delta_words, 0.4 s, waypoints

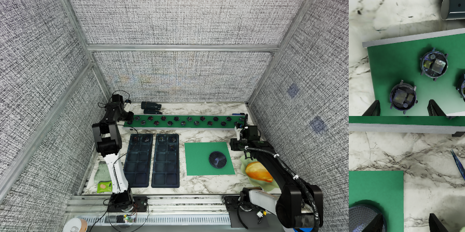R 370 772 429, 0 84 54, 100 -1 1, 52. L -321 809 647, 6 92 40, 99 0 -15, 52. Camera 885, 0 77 64, 100 -1 0

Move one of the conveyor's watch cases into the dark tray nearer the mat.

R up 2 away 1 tipaway 0 open 1 L left 1 down 5 near 3 tipnear 1 close 1
